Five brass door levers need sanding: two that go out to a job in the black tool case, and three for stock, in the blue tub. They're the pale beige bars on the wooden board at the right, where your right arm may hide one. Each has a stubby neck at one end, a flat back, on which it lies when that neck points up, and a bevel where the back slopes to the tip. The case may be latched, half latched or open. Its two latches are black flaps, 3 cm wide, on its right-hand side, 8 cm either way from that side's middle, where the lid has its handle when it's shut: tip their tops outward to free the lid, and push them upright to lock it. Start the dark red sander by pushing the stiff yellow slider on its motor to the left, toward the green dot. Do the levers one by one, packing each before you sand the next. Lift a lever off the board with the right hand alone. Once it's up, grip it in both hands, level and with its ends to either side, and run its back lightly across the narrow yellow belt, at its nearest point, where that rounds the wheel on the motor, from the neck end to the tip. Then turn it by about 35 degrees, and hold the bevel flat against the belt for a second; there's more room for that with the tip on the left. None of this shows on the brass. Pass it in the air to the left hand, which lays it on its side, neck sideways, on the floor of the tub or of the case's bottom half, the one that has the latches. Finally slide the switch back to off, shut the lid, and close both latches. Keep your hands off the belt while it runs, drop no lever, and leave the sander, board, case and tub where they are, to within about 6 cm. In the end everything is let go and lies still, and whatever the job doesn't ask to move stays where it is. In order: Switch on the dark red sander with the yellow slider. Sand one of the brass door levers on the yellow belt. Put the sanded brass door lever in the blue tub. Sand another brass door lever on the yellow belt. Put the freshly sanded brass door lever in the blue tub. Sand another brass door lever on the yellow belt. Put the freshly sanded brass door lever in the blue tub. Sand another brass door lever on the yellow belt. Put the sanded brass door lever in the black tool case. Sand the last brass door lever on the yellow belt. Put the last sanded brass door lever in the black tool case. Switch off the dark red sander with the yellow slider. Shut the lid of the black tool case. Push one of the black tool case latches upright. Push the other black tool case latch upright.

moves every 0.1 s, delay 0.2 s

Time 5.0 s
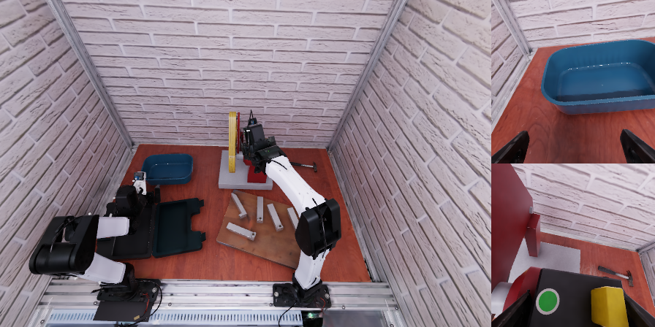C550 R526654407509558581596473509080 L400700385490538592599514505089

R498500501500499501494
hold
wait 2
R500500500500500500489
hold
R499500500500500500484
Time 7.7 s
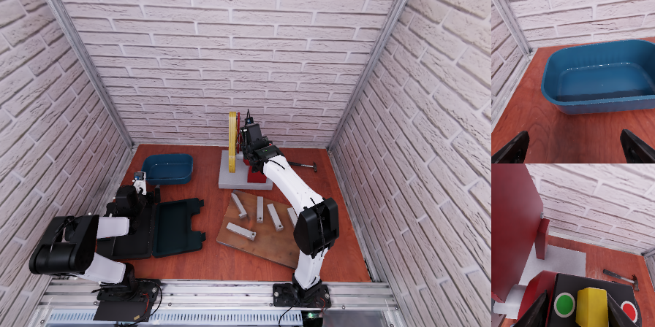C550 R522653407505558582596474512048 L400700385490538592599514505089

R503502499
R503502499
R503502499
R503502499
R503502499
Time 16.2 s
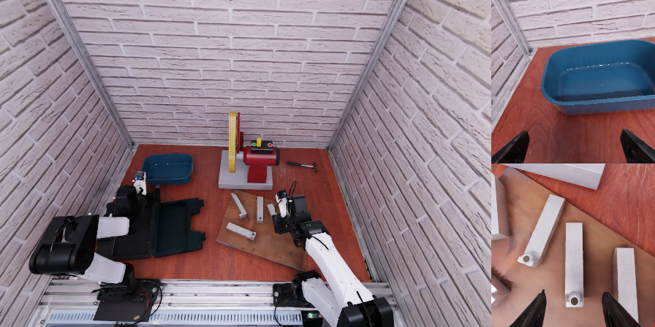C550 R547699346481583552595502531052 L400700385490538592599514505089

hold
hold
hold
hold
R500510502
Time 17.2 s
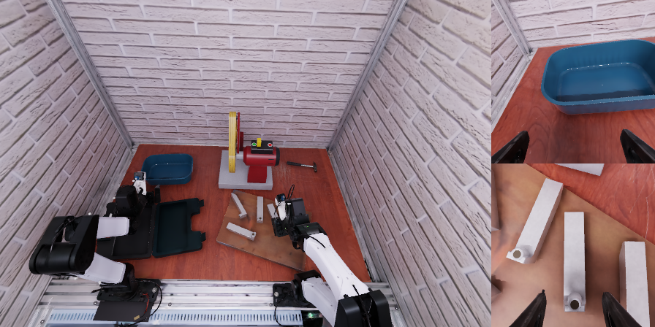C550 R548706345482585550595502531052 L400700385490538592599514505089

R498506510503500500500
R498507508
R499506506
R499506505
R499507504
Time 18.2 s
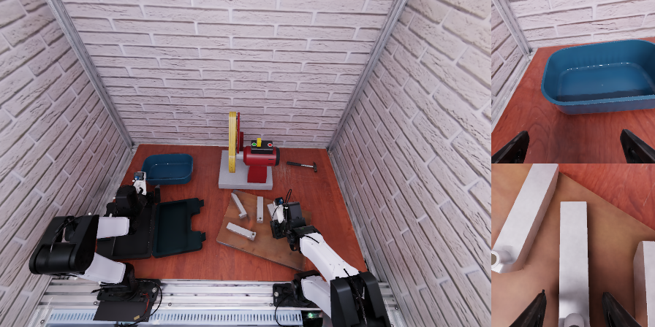C550 R547714347482584550595502531052 L400700385490538592599514505089

R499500503
R499500503
R499500502
hold
hold
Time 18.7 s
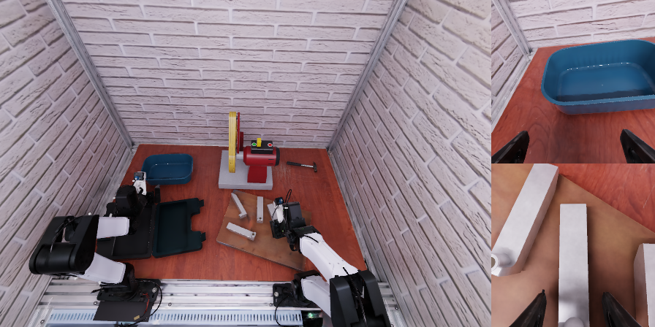C550 R547714348482584551595502531052 L400700385490538592599514505089

hold
hold
hold
hold
hold
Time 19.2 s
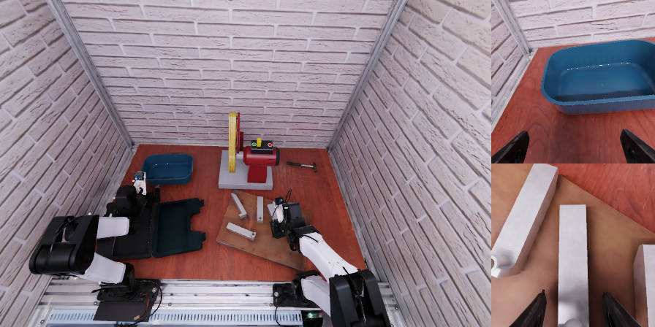C550 R547714348482584552595502531052 L400700385490538592599514505089

hold
hold
hold
hold
hold
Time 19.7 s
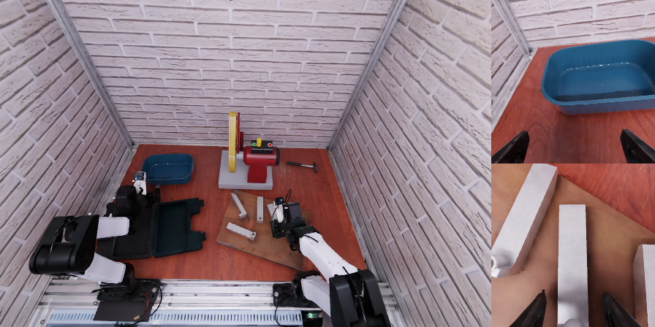C550 R547714348482584552595502531052 L400700385490538592599514505089

hold
hold
hold
hold
hold
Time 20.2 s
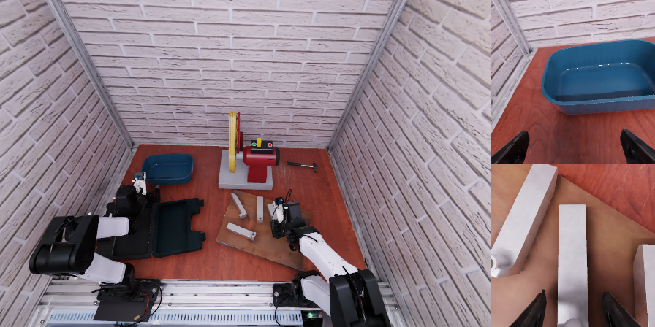C550 R547714348482584552595502531052 L400700385490538592599514505089

hold
hold
hold
hold
hold
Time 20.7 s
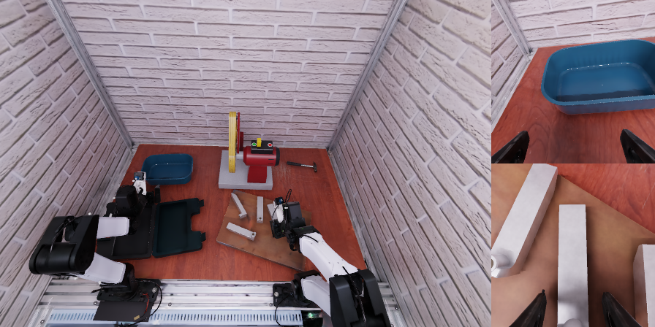C550 R547714348482584552595502531052 L400700385490538592599514505089

hold
hold
hold
hold
hold
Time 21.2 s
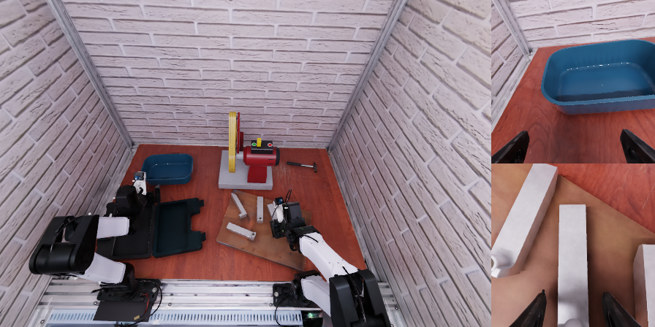C550 R547714348482584552595502531052 L400700385490538592599514505089

hold
hold
hold
hold
hold
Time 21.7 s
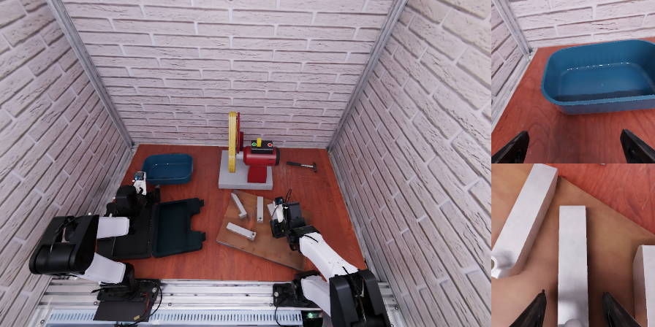C550 R547713348482584552595502531052 L400700385490538592599514505089

hold
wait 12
R500500500501500500460 L500492496
R499499500501500500460 L500483492
R499499500501500501467 L502471487500500498500
R500499500501500500475 L504465482499501496500
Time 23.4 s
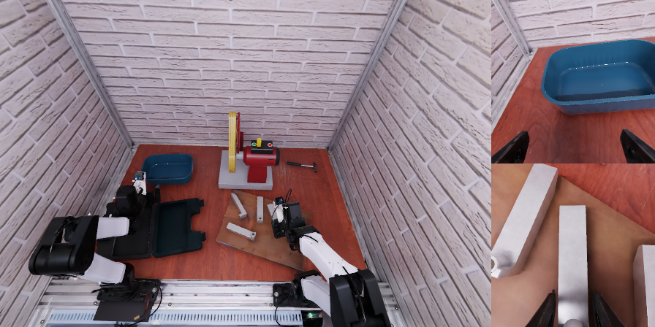C550 R547713348482584552595502531030 L400699384490538592599514505089

R500499500501500500474 L504480486497501496500
R500499500501500500474 L510488489494501491500
L517495490492502485500
L523493489493503481500
L526488490496504478500
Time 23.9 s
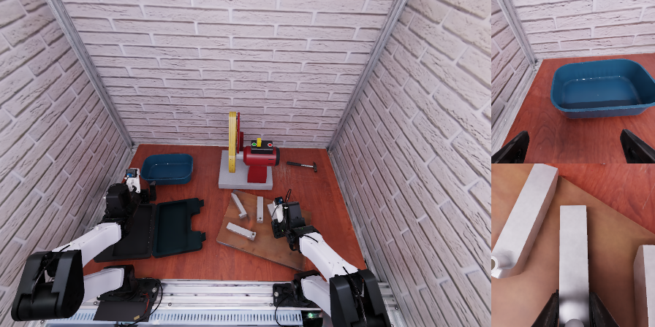C550 R547713348482584552595502531027 L401687379491536593599510506089

R498486501502499499490 L526491492496504477500
R497472503503498499490 L527495493495504477500
R492458506507496496490 L526495494495503478500
R488448513511494494490 L524492495497503479500
R487452513512494493490 L520491497498502482500
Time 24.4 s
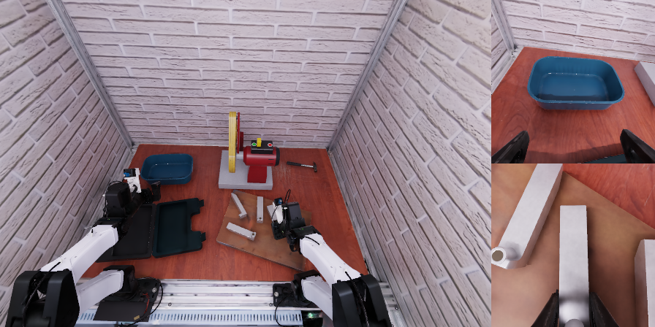C550 R547711346482584550595501532027 L410684376504540591599486502089

R485460512514492490490 L521489497498502482500
R483466512516491487490 L524488497498503480500
R479468514520489485490 L525485496499503479500
R478465519523489486490 L526485496499503478500
R478462524527489487490 L527485496499503477500
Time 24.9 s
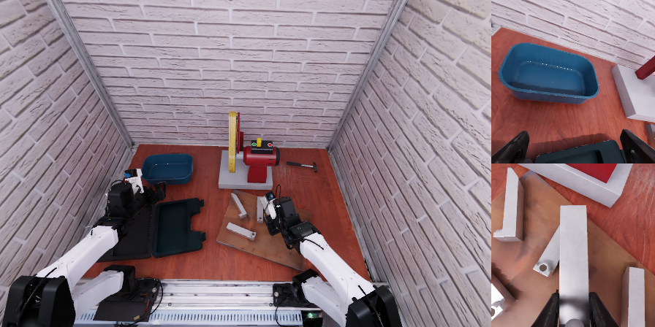C550 R539698348483579558589487544027 L418683374515542590594465500089

R477460528529490487490 L527485496499503477500
R475461528529489487490 L526485496499503477500
R474464526529489487490 L526484496499503477500
R475466525528489487490 L526484496500503476500
R475466523528489488490 L527484496500503476500
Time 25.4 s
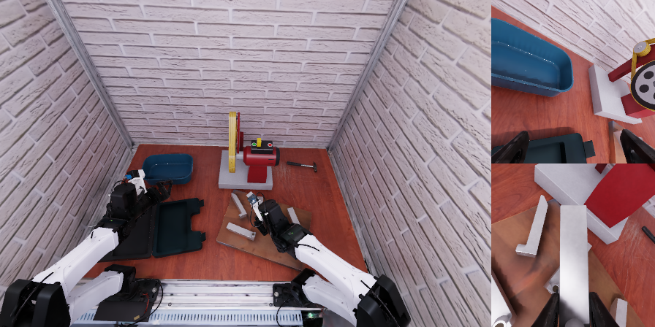C550 R528690352483567572574461555027 L428680372529538588581442499089

R474466522528489488490 L526485495500503476500
R473465522529489488490 L526488494499503477500
R472465522529489488490 L525489493499503477500
R471463522529489489490 L525488494499503477500
R471462522529488490490 L525488494499503477500
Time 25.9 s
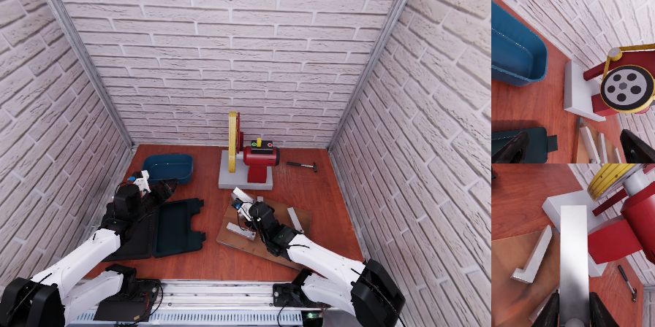C550 R517684357478552583553435555027 L438676370541530586563422497089

R471461522530488491490 L525488495499503477500
R470461522530487491490 L524489495499503477500
R468461522530486491490 L523490496499502477500
R466460522529485491490 L523489496499502476500
R466458524530484492490 L522487496499501476500
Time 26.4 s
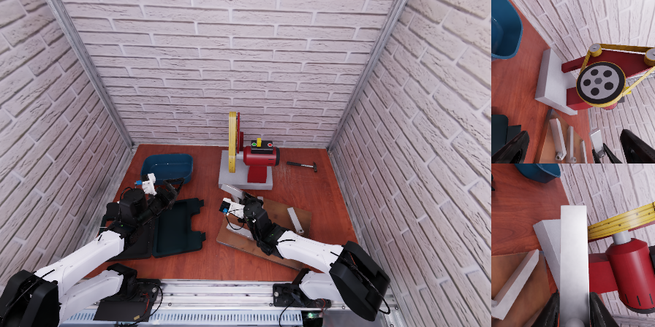C550 R507679363471536589530415544027 L448673367552520583540409497089

R466454528531484493490 L521486498500501477500
R466449531532484495490 L520484499500500477500
R468447531532485496490 L520485503500500480500
R468447528531485497490 L519486506501499482500
R474452522527487498490 L517487512501499486500
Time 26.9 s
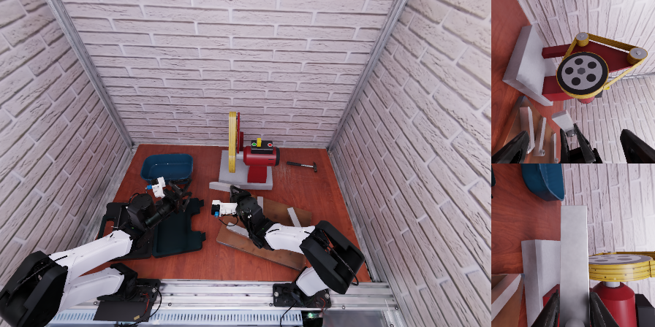C550 R495678371458524588504404528027 L459671365559509580516401499089

R479456517524489499490 L515486517502498489500
R487461511519492502490 L514482521504498491500
R492466507515495504490 L514479522505498493500
R496469506512497505490 L510482516505499495500
R498471506511499506490 L509485514504499496500
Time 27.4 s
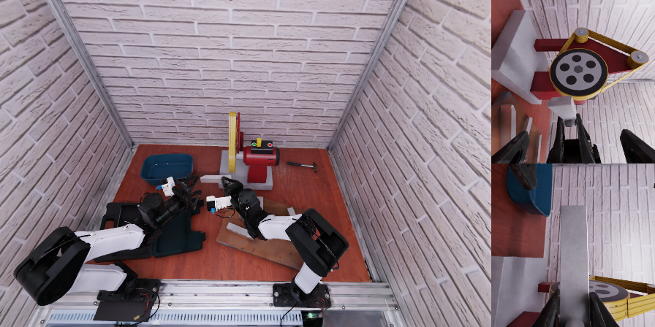C550 R487672376448513584493401511027 L466672370560505580504400503089

R499472507510500506490 L508488512503499497500
R499472507510500506490 L509491513502499498500
R499474506509500506490 L508491512502499498500
R500479504507500505490 L508492511
R500486501505500504490 L507493510
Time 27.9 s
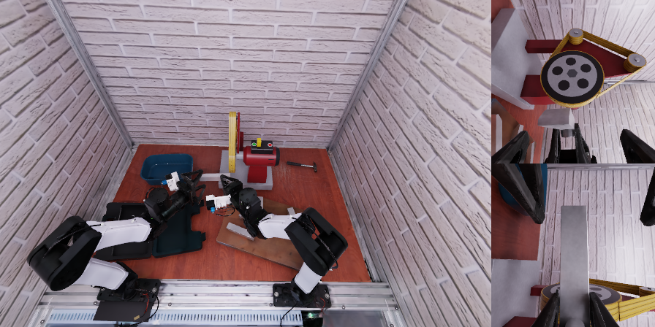C550 R486669377446508584494400506027 L470670374560502580502400501089

R500493500502500502490 L508493510
R500498500 L507492510
L505492507
L503493505
L502494504
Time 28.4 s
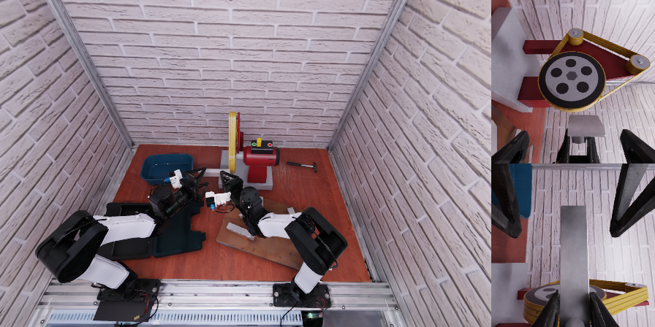C550 R486665378446502584498400501027 L472670377559502580502400501089

L502494503
L502494503
L502494503
L502495503
L501497502
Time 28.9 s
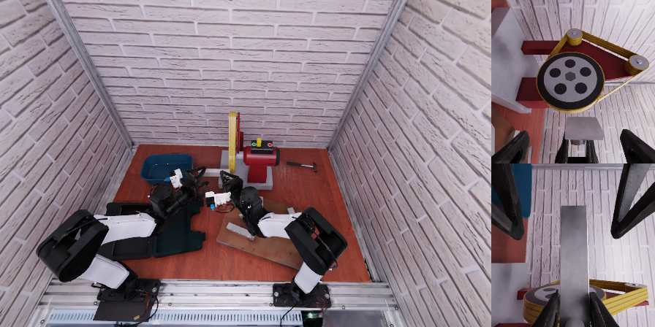C550 R486664378446502584498400500027 L472669378559501581501400500089

L501498501
hold
hold
hold
hold
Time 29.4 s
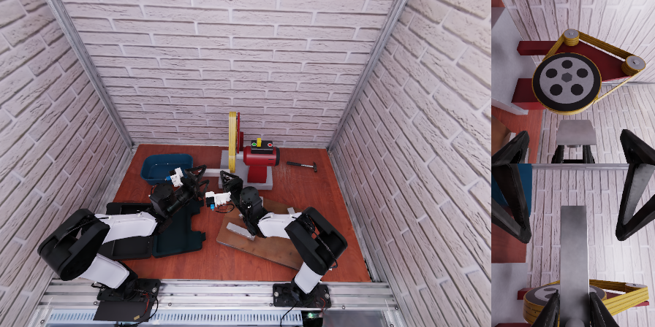C550 R486665378446502584498400501027 L473668378559499581500400499089

hold
hold
hold
hold
hold
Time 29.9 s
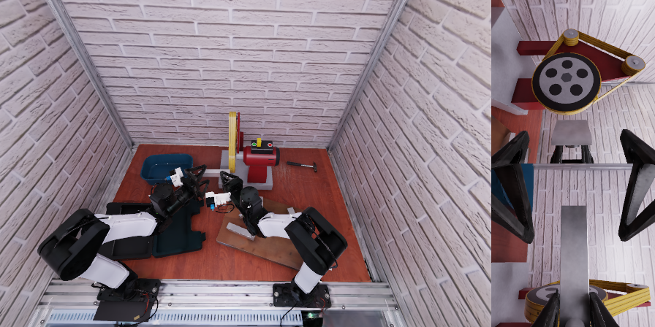C550 R486665378446503584497400501027 L473668378559499581500400499089

hold
hold
hold
hold
hold
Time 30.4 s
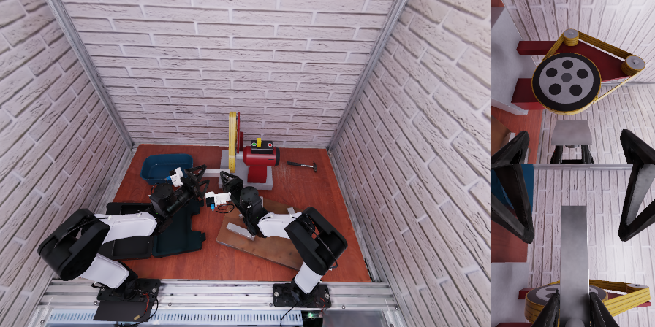C550 R486665378446503584497400501027 L473668378559499581500400499089

hold
hold
hold
hold
hold
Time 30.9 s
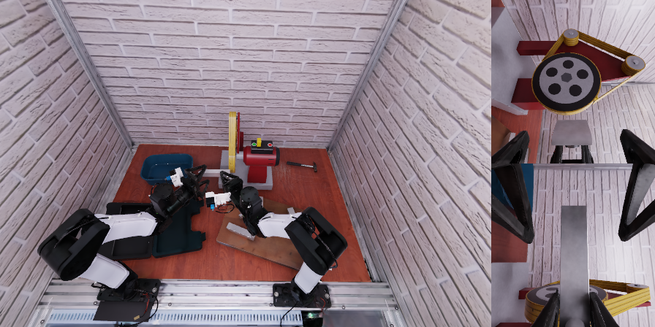C550 R486665378446503584497400501027 L473668378559499581500400499089

hold
hold
hold
hold
hold
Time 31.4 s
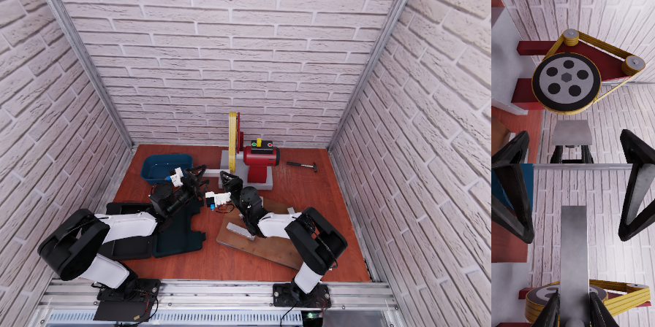C550 R486665378446503584497400501027 L473668378559499581500400499089

hold
hold
hold
hold
hold
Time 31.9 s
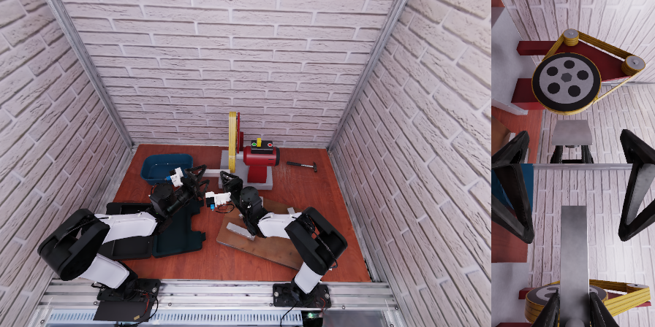C550 R486665378446503584497400501027 L473668378559499581500400499089

hold
hold
hold
hold
hold
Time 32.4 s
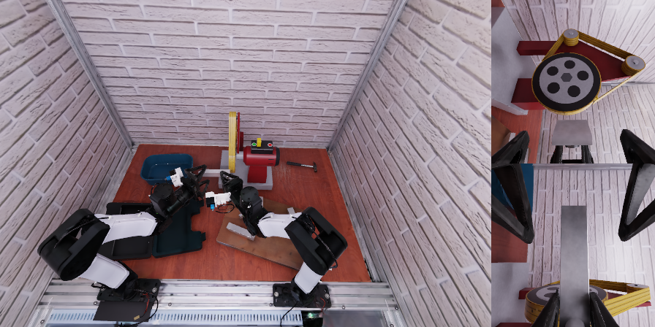C550 R486665378446503584497400501027 L473668378559499581500400499089

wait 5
L499501501500500500495
L498503503500500500495
L498503503500500500495
L499502502501500500495
L499499501501500500495
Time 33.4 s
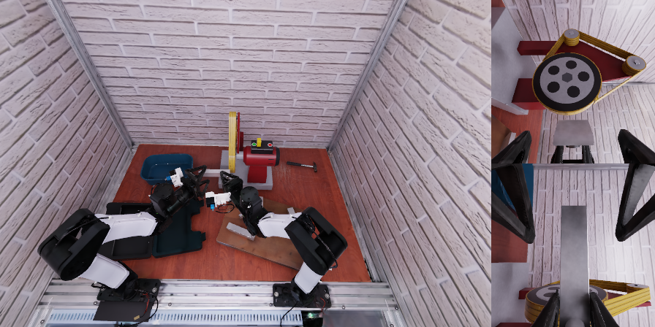C550 R486665378446503584497400501027 L473668378559500581501400500085

L499497501502500499495
L499497501502500499495
L499497501502500499495
L499498501501500500495
L499498500501500500495
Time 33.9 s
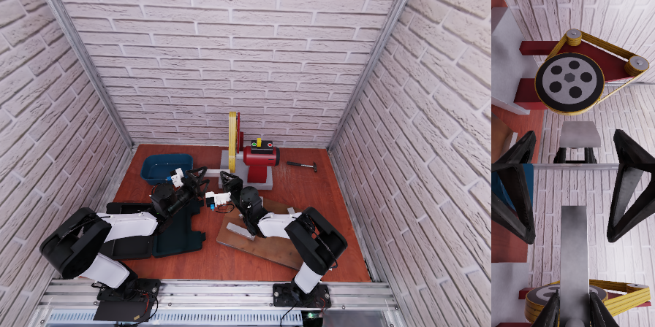C550 R486665378446503584497400501027 L473669379559500581501400500076

L499499500501500500495
L499499500501501500495
L499499500500501500495
L500501500500500500495
L501501499500500501495
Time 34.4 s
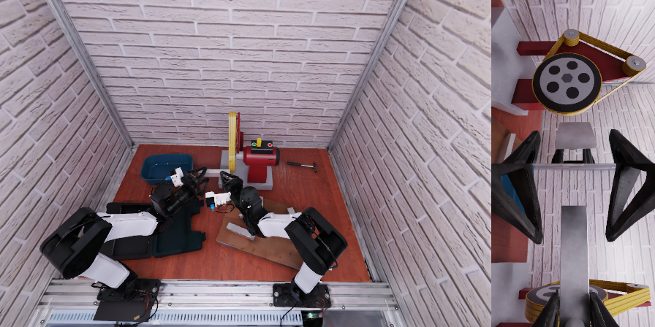C550 R486665378446503584497400501027 L473668379559499581500400499066

L501501499500500501495
L501501500500500501495
L501501500499500500495
L500501500499500500495
L500501500499500500495
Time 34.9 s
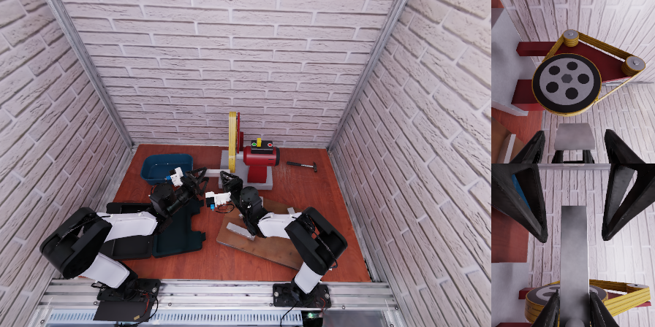C550 R486665378446503584497400501027 L472668379559499581500400498057

L500501500499500500495
L500501500499500500495
L500501500499500500495
L500501500500500500495
L500500500500500500495
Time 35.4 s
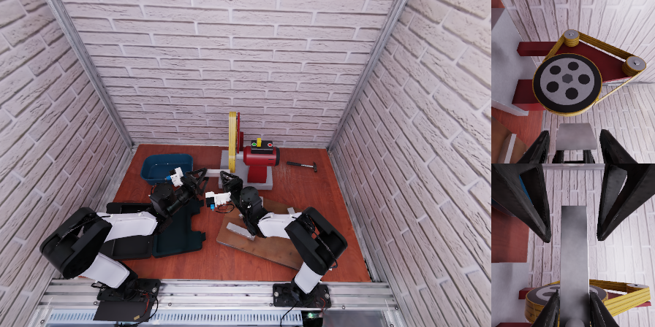C550 R486665378446503584497400501027 L472668379559499581500400499049

L500499500500500500495
L500499500500500500495
L500499500500500500495
L500499500500500500495
L500499500500500500495
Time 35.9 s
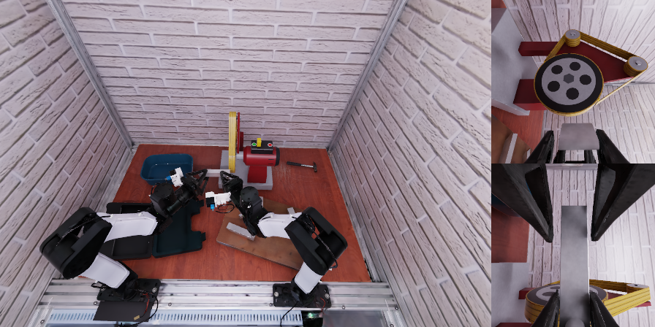C550 R486665378446503584497400501027 L472669379559500581501400499040

L500498500501500499495
L500498500501500499495
L500498500501500499495
L500499500501500499495
L500499500500500500495
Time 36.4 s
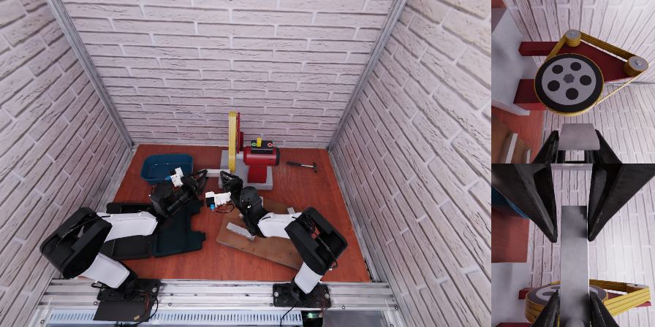C550 R486665378446503584497400501027 L472669379559500581501400499030

L500500500500500500495
L500500500500500500495
L500501500500500500495
L500500500500500500509
hold
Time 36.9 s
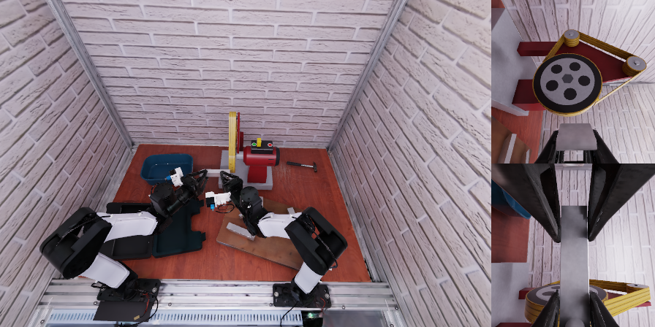C550 R486665378446503584497400501027 L472668379559499581500400499027

hold
hold
hold
hold
hold
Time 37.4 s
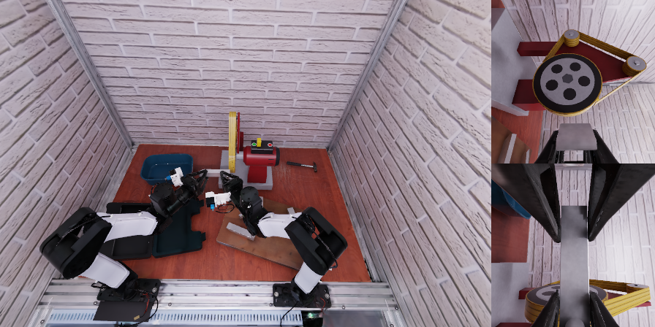C550 R486665378446503584497400501027 L472668379559499581500400499027

hold
hold
hold
hold
hold
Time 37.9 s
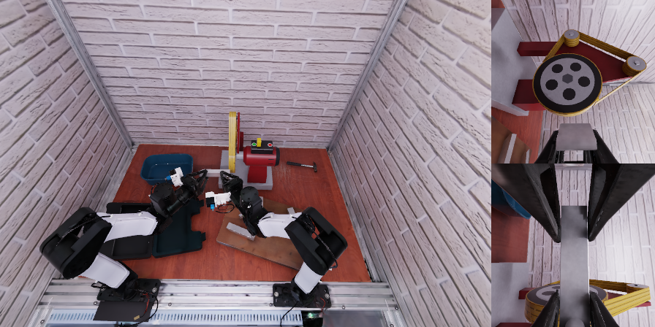C550 R486665378446503584497400501027 L472668379559499581500400499027

hold
hold
hold
hold
hold
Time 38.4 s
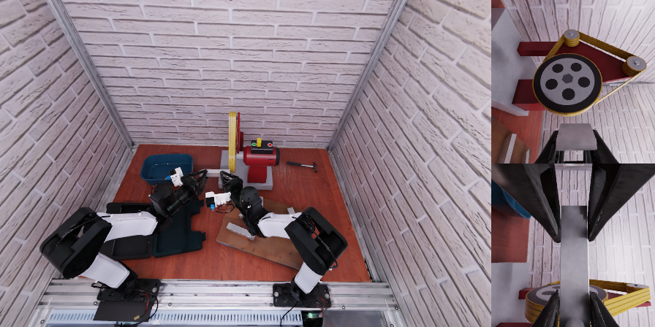C550 R486665378446503584497400501027 L472668379559499581500400499027

hold
hold
hold
hold
hold
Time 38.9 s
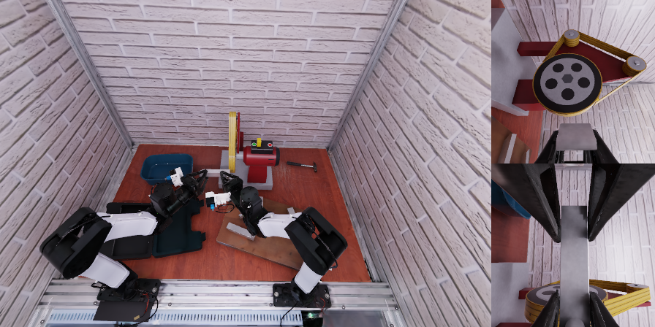C550 R486665378446503584497400501027 L472668379559499581500400499027

hold
hold
hold
hold
hold
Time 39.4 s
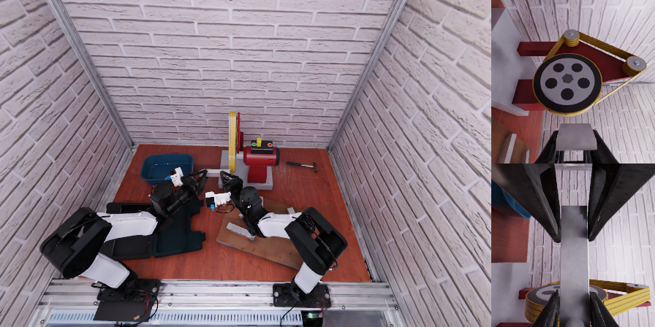C550 R486665378446503584497400501027 L472668379559499581500400499027

hold
hold
hold
hold
hold
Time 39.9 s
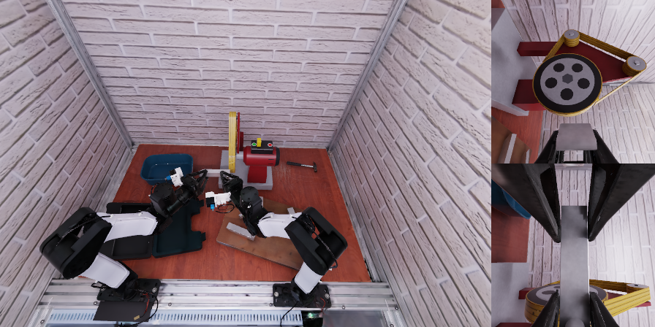C550 R486665378446503584497400501027 L472668379559499581500400499027

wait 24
R501500504 L500500504
R501500508 L501499507
R501499511 L502499510
R501499514 L501499513
R499501515 L500500514
R498503515 L499502514
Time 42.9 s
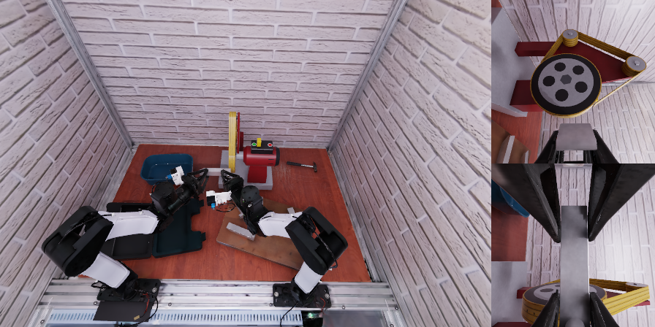C550 R487664379446502584497400501027 L473667380560498580500400498027

R498505515 L499504513
R499505514 L500504513
R502506510 L503505508
R505506506 L506505504
R508506503 L508505502
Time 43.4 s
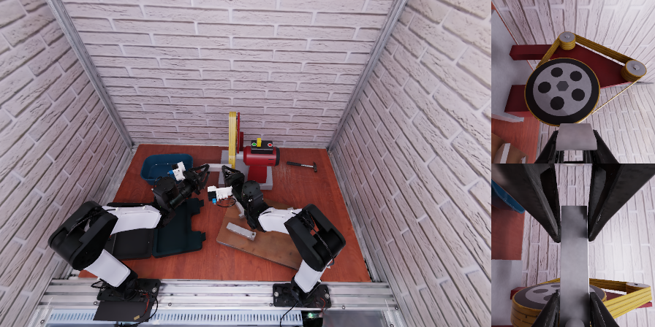C550 R488663383446501584497400500027 L474666385560498580500400497027

R511504503 L511503502
R514502503 L513501501
R516499502 L514499501
R517496502 L515495500
R518495502502502500490 L516494500
